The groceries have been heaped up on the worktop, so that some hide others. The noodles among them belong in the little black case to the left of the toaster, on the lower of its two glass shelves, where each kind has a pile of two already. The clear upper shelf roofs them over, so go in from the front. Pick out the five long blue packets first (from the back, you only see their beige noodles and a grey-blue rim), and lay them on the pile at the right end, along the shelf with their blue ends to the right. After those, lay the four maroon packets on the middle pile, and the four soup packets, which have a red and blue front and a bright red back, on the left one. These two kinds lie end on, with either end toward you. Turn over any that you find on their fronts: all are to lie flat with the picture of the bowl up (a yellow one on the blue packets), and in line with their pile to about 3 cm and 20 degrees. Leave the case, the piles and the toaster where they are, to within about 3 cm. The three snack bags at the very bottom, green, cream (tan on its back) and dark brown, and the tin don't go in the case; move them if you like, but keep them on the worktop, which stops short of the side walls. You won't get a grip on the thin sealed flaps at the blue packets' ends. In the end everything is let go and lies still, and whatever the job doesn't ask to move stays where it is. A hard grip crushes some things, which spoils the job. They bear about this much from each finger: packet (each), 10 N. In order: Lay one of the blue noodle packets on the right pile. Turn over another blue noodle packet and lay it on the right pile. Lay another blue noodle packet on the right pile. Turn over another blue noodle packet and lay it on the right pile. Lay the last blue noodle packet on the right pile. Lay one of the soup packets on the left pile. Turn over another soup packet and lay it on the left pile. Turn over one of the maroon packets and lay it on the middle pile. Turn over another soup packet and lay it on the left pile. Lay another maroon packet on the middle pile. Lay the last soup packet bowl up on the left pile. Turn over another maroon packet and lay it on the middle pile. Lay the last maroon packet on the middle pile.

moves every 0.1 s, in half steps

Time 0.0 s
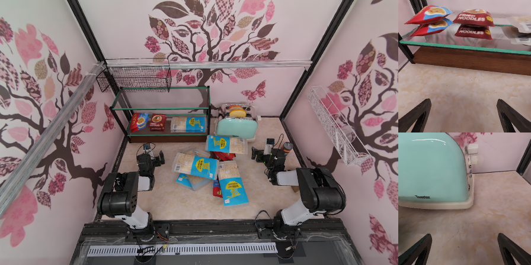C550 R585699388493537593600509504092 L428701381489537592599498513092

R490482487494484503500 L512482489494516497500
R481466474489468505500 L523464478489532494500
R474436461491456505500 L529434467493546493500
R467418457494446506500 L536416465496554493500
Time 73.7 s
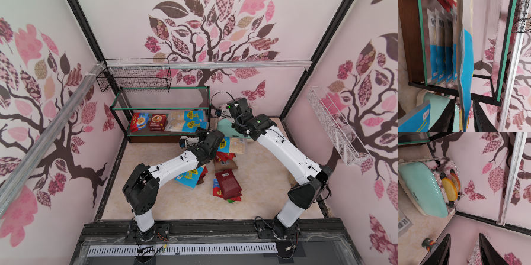C550 R546634393521547586519412544040 L496658389476527593496404527024

L492504500498494507500
L492506497497496508500
L492504497497496508500
L493504496497496508500
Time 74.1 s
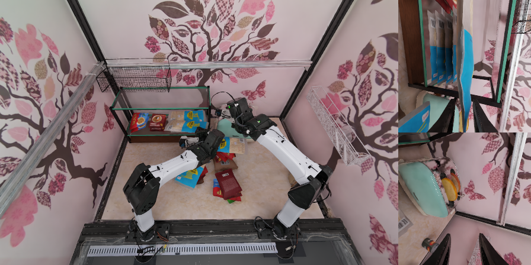C550 R546634393521547586519412544040 L495658389474527593497404527024

L494504497497498506500
hold
hold
hold
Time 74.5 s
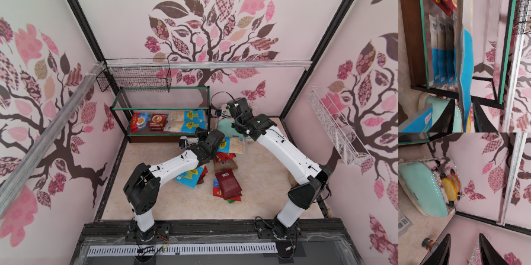C550 R546634393521547586519412544040 L495659389473528592499404528024

hold
hold
R503498503508488506500 L501498501
R507494507517474512500 L501500501
R525502503520464509500 L502496531501502499500
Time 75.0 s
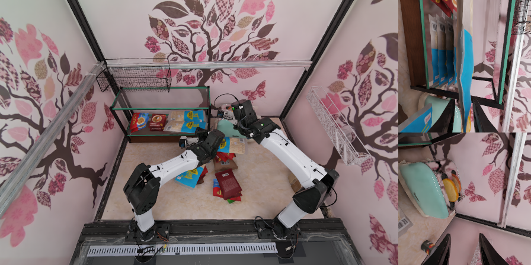C550 R548635392515546588519412543040 L495659389473528592499404528024

R532502505524458505500 L504490560504502499500
R520502509523460503500 L506488569
R521514508520458498500 L507496574501502499500
R525526506516458493500 L510502571500504500500
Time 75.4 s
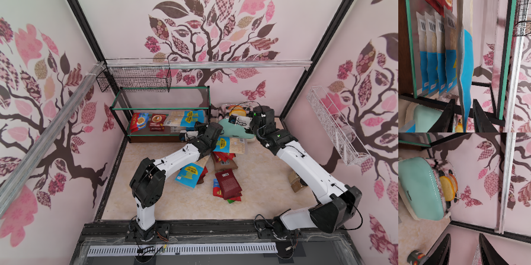C550 R558637391501539592514409539040 L493657399469526592498404527024

R540542498512456489500 L510506574499504501500
R521528499510464490500 L507510554
R514520500510468493500 L507510545497504500500
R513518502509472495500 L513508537
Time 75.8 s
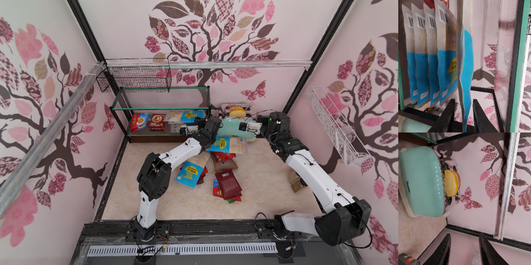C550 R566642390490536593505407537040 L493659408467526591499404527024

R521528499506476494500 L515504536
R525530501504482493500 L511510531
R514526500503482494500 L508514528497504500500
R508522500503484494500 L509512524
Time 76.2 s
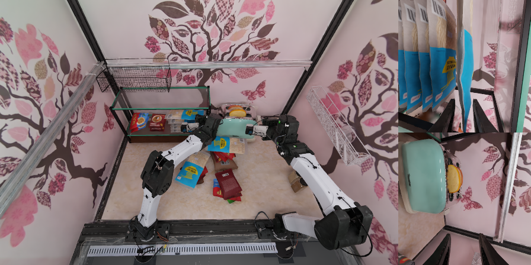C550 R572645389486535592501407536040 L493659413467526591498404526024

R503520500502486496500 L509512519497504500500
R497518500501490499500 L507510516
R493516501501492499500 L505508517
R491516503500494500500 L504506521499502499500
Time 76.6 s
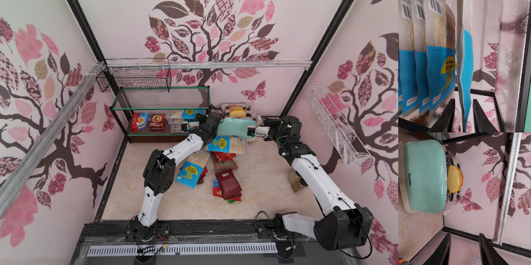C550 R573645389483535592499406535040 L493659415466525590498404526024

R494516503 L502508523
R496516504 L504510521497502500500
R497516503 L505510514
R497514503 L505508509
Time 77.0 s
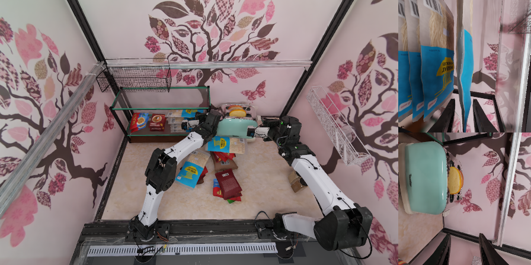C550 R572646389482534592499406535040 L493659418465525590498404526024

R500512503 L507508504
R500506503 L507508504
R500506503 L507508504
R500506503 L507508504
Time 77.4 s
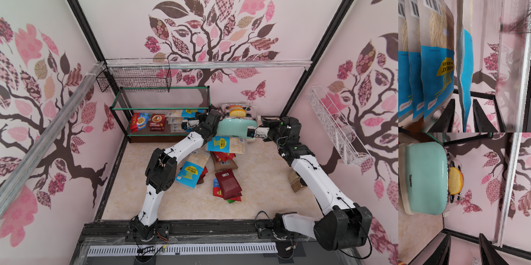C550 R572646389481534592498406534040 L493659418465526590498404527024

R499506501 L507508504
R499506501 L506506503
R499506501 L503504503
R499506501
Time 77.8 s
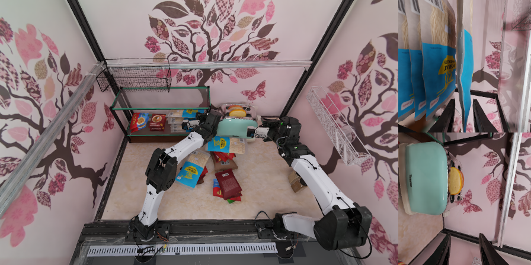C550 R572646389481534592498406535040 L494660418466527590499404528024

R500504500
hold
hold
hold
R489506500507486502514 L500528500501500499517
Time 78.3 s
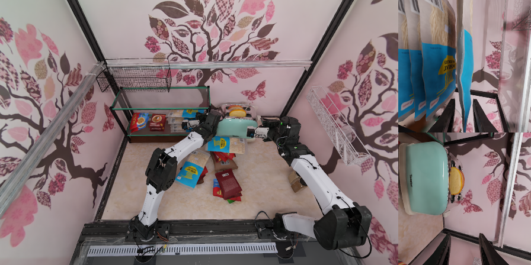C550 R572647389481534592498406535043 L494660418467527590498404528027

R479512501514472503514 L500558500501500499517
R482508501514472503508 L500562500500500500510
R480498500518470502500 L505542470497498503500
R476494498521466502500 L511508442
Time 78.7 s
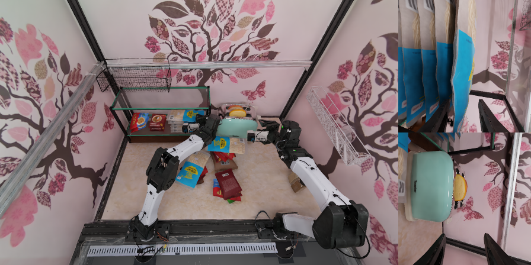C550 R571651389470531590496405531054 L493668418466527590499404528040

R476506495521464502500 L515488420499498501500
R478514494521460502500 L498454411499502496500
R479516492523458503500 L478422413499506490500
R480510491523460503500 L458420427499506487500
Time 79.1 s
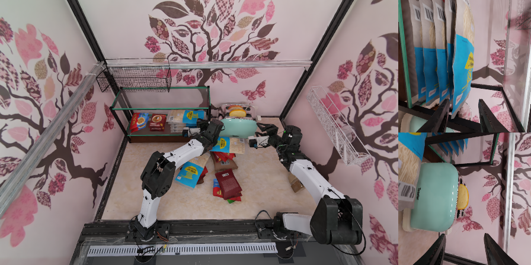C550 R570658388455525586493403525054 L494662407469527591500404529040

R479510490524460502500 L449434432496506490500
R479508487524460502500 L446456435490508493500
R482510487521462502500 L449476438486508497500
R483516485521462502500 L448474437486510497500
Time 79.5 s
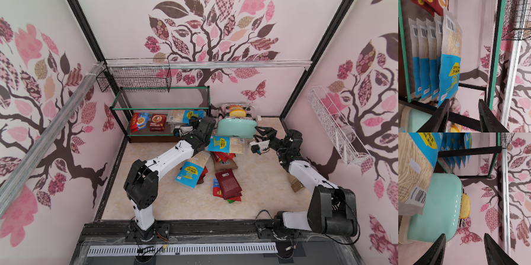C550 R568663387441518579492402516054 L487651399473529592496404529040

R483518485521460502500 L448466437487510495500
R485520484520462503500 L449468438489512497500
R488528484518460505500 L457464441494522494500
R488534484520458506500 L466466441500534494500
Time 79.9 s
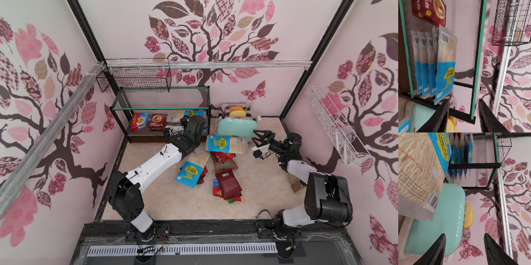C550 R568669387428512568493401509054 L479643391479530593495405530040

R489532486520460506500 L495504469503540500500
R489524486518464505500 L521528496508540503500
R490506484517470503500 L542548515510538504500
R493498487513478505500 L541554516506532506500
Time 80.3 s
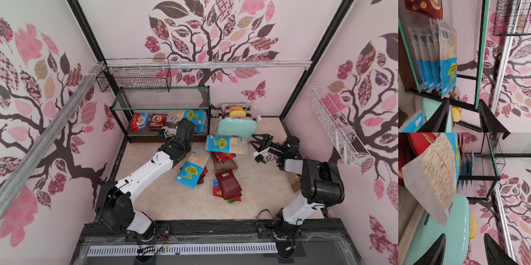C550 R567675385418506557494400502054 L479646390494528596501404528040

R497496491507486504500 L532540513506524506500
R499498496501492504500 L525532509504518504500
R501500499498494504500 L520532503501514504500
R503504500496496504500 L516534502498512504500
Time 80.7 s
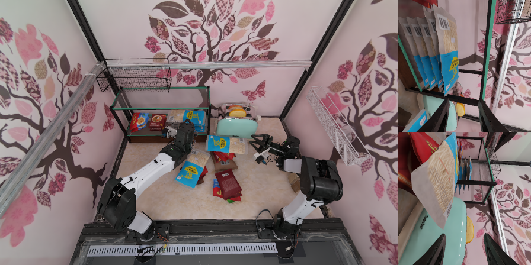C550 R566675385415503553495400497054 L482649392501525597505403525040

R503506500493498504500 L511534500497510506500
R504506502493498504500 L508536500496510504500
R504506502493498504500 L508538500496510504500
R504508502493498504500 L507538499496508504500
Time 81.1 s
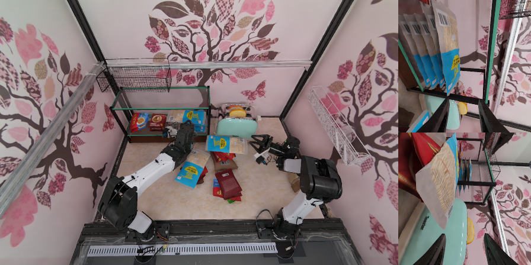C550 R566676384415503552496400498054 L483651392503524597508403524040

R504508502493500504500 L507534499496506504500
R504504502494500503500 L507528496496506501500
R504504502494500503500 L506524494496504501500
R504506502493500501500 L503524494
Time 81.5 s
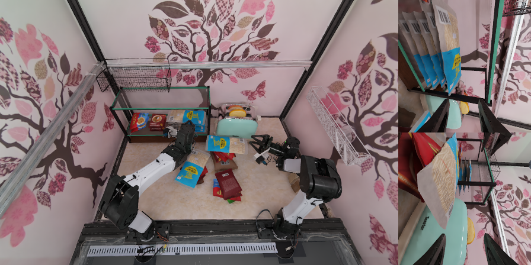C550 R566676384415502552496400497054 L484653393505524597509403524040

R504506502493500501500 L502524493
R503506503493500501500 L502524493494504500500
R501502501 L502520493
L502510496
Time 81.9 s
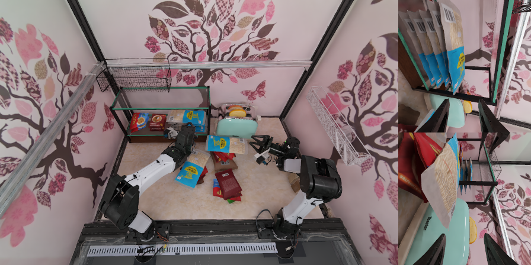C550 R566677384415503552496400501054 L484656392506526596510404526040

hold
R500496503
R500494503
R501496501
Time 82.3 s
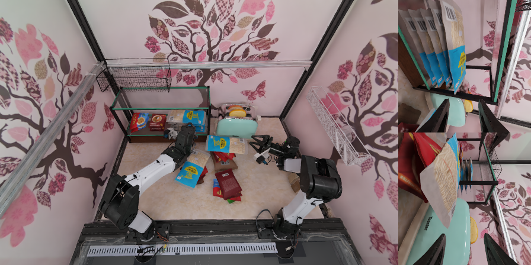C550 R566677385415504552497400502054 L484656392507527596510404526040

hold
hold
hold
hold
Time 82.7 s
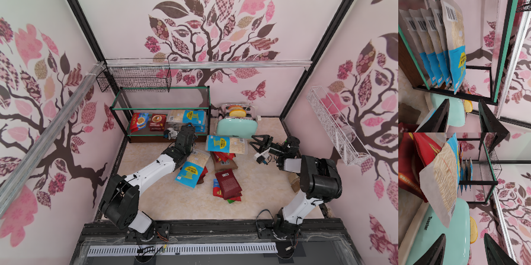C550 R567677385415504552497400501054 L484656392506527596510404526040

hold
R501510499506498500500
R504522496507496499500
R504532499506496500500
R503538500504498502500
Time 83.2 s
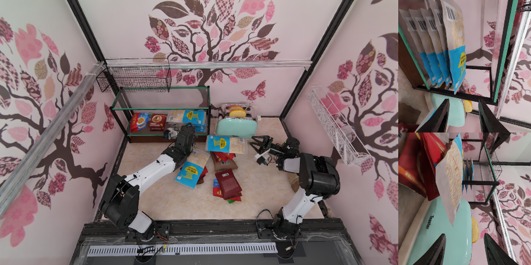C550 R567679385414503551496400499054 L484656392506527596510404526040

R493534501
R486530503
R467516504500504503500
R453506506497506503500
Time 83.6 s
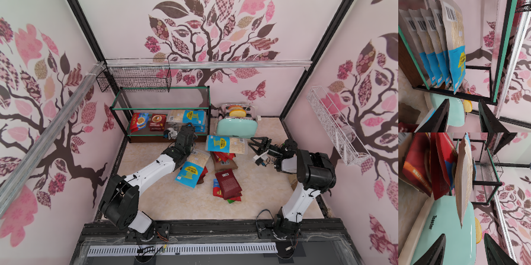C550 R566683386414501551496400496054 L484656392506527596509404526040

R443502504496504504500
R450504506494504503500
R463504505494506503500
R474504505494506503500
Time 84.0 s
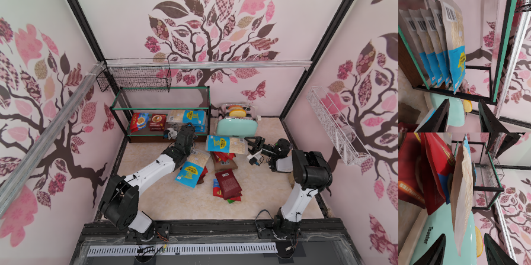C550 R558683387413501550496400496054 L484656392506527596510404526040

R477504502494504503500
R479506498494504503500
R476506498
R475506497496500501500
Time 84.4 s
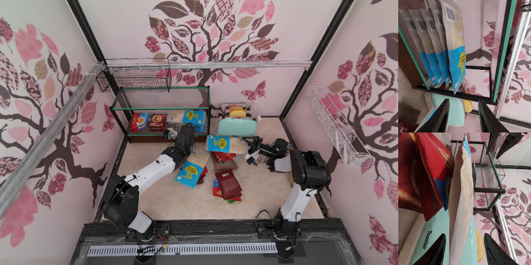C550 R556683387414501550497400497054 L484656392506527596510404526040

R476506495
R479506495
R483506497
R489506497
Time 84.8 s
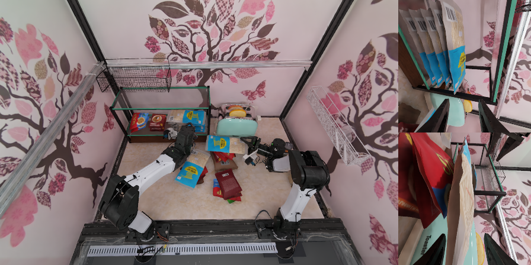C550 R553683387413501549497400497054 L484656392506527596510404526040

R492506497
R494506497
R493506496
R493506496
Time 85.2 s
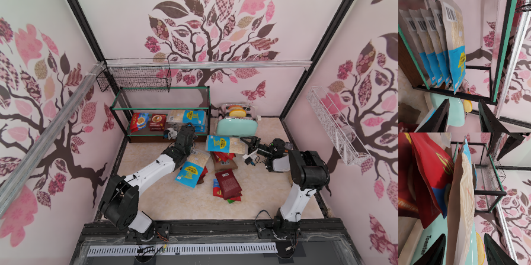C550 R553683387413502550497400497054 L484656392506527596510404526040

R493506496
R497502497
hold
hold
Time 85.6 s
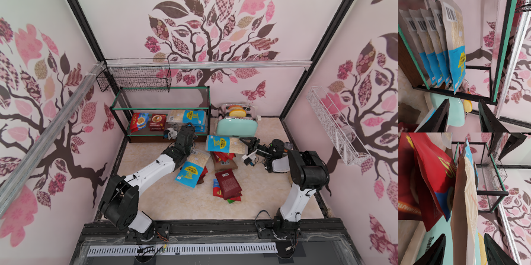C550 R552684386414502550497400499054 L484656392506527596510404526040

hold
hold
R500494500501500501468 L509490475510504496526
R500492500500500500468 L518478447519510491526
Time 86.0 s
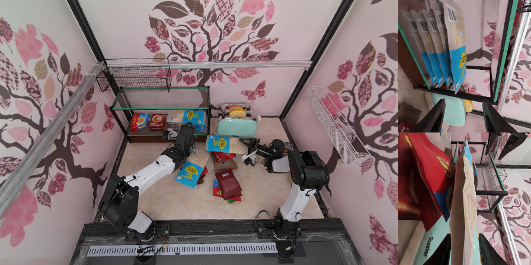C550 R552684386414502550497400499032 L483657390507526596510404526058

R500492500500500500483 L527464427526514486514
R500492500 L540460420530518485500
R500490500 L544468422529520486500
R500490500 L538486427523518489500
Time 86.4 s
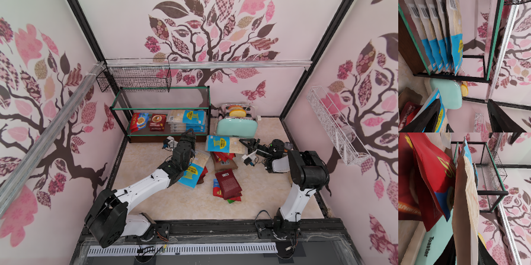C550 R552684386414502550497400500024 L487656377517516597506401515065

R500488500 L537494429520518489500
R500488500 L537494426520518489500
R500488500 L537494426519518491500
R496464490496500501500 L540496426519518491500
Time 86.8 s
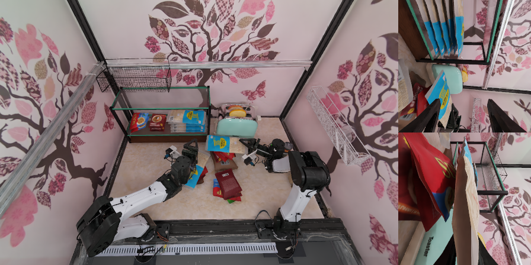C550 R552683386414503551497400501024 L492659364527510596504400509065

R491444479489500503500 L541500427519518491500
R488428470484500504500 L541504427516518490500
R481434460483500505500 L546502450514516492500
R477452456480500508500 L552492473513516490500
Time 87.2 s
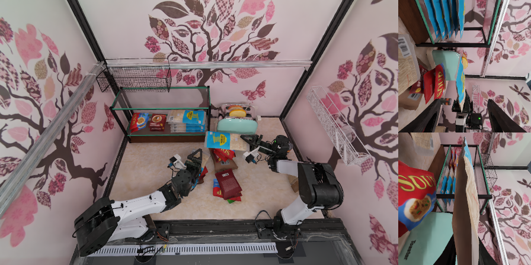C550 R550668381414501550499400500024 L498662354537504593502400504065

R474462453479502509500 L558492489511516492500
R482476467481502507500 L550500491510512496500
R480472464483502508500 L538496491507510496500
R477472458483502508500 L526486492507508496500
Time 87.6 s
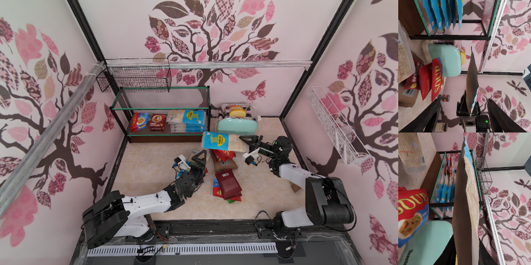C550 R546661373413501550502400506024 L503663354540501592500400501065

R467468446481500509500 L519486493506506497500
R477474461486500508500 L517492495504506499500
R477474467489498508500 L517494495503506500500
R468474461490492510500 L517498495501506501500
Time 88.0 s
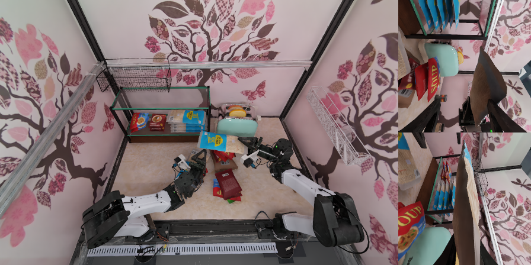C550 R542655367414500551506401510024 L503662353540499592499400500065

R471480467451490530500 L516500496501506501500
R479486475414490552500 L513500499
R496498496380494565500 L510496499
R500506503361494572500 L507492499
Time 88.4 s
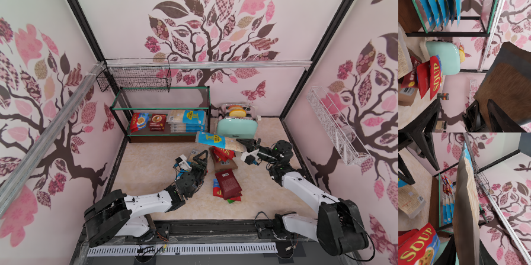C550 R538652362412499547526415545024 L505663353542500591501400500065

R498504504354494576500 L504490499
R500502503351494579500 L501492501
R500502503350494580500 L501494501
R500502503350494580500
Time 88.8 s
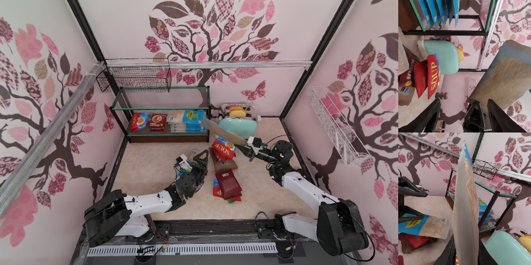C550 R539652362412499547546478586024 L505662353542499591499400499065

R500502503350494580500
R500502503350496580500
R500502503351496579500
R500500503351496579500
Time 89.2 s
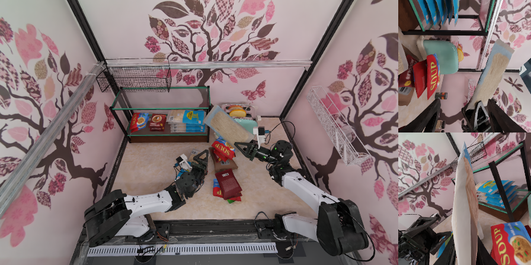C550 R539652363411500546538558572024 L505662353542499591499400499065

R500498503353496580500
R500494503354496579500
R483486483391496560500
R467482462427494539500
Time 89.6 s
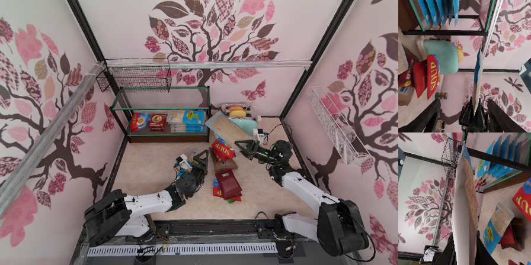C550 R538653362411501546510598516024 L505662353542499591499400499065

R453492451461484523500
R454504455481478512500
R462522469490478507500
R474516481498482504500
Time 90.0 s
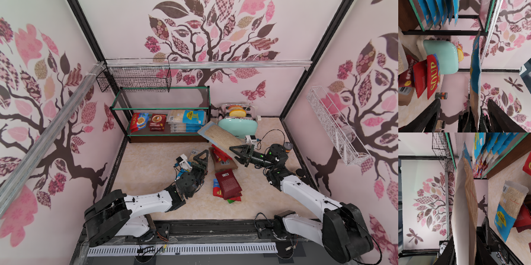C550 R531656355407503537503600499024 L505662353542499591499400499065

R480512488506482506500
R486508494510484504500
R487508495513484505500
R489506494513486505500
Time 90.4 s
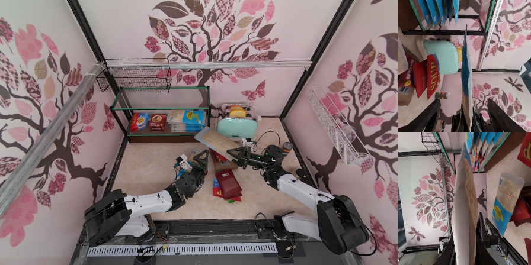C550 R529661354405504531502600494024 L505662353542499591499400499065

R492502494514486503500
R492500494514488503500
R493500496514488503500
R494502497514488503500
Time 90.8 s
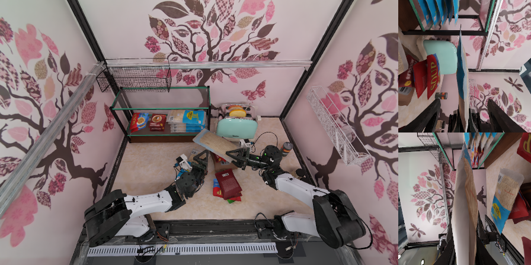C550 R528663353404503527502600493024 L505662353542499591499400499065

R494502497514490503500
R496498498514492503500
R497492500514494503500
R499488501514496503500
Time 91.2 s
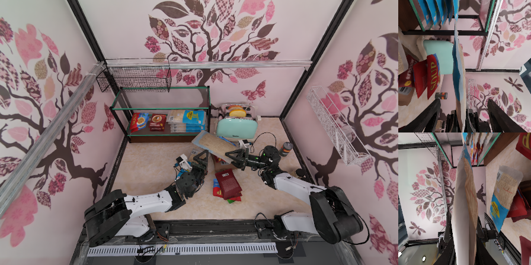C550 R527664353403503525501600493024 L505662353542499591499400499065

R499488501514496503500
R499490501514496503500
R499490501514496503500
R499492501513498502500
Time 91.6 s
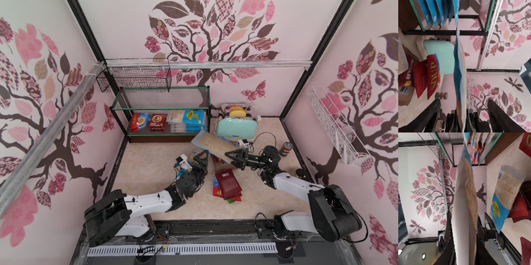C550 R527664353403502523501600495024 L505662353542499591499400499065

R500490500511498500500
R501492501508500500500
R501496501
hold
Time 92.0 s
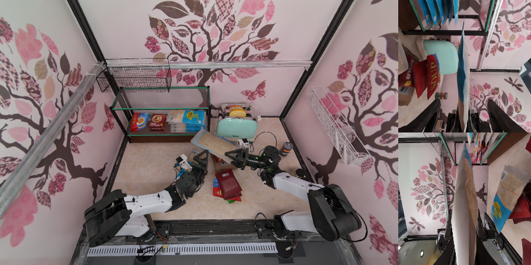C550 R527663353403500522500600499024 L505662353542499591499400499065

hold
hold
hold
L500502511499488501500
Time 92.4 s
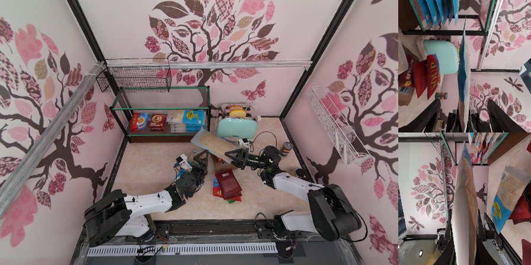C550 R527663353403500522500600500024 L505662353542499591499400499065

L500504523497476503500
L509502527496480501500
L512500524497488500500
L512500521499496499500
